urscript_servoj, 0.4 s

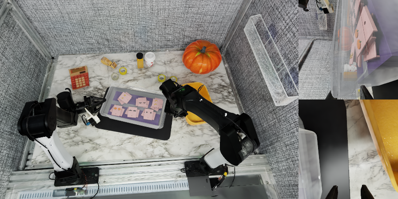R joints 31 88 63 -57 8 46, 263 -179 90, 18 -6 -98, -29 -96 1, 28. L joints 7 116 36 57 82 109, 345 182 88, 25 -97 -5, -7 4 -100, 31. Camera -87 -25 889, 47 -3 -88, -6 -100 0
servoj([0.5368, 1.5440, 1.0993, -0.9913, 0.1435, 0.8090]) # right
rq_move(179) # right
servoj([0.1241, 2.0271, 0.6316, 0.9874, 1.4336, 1.9076]) # left
rq_move(170) # left

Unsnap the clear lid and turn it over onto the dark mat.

rq_move(180) # right
servoj([0.1431, 2.0197, 0.6415, 1.0072, 1.4219, 1.9081]) # left
rq_move(171) # left
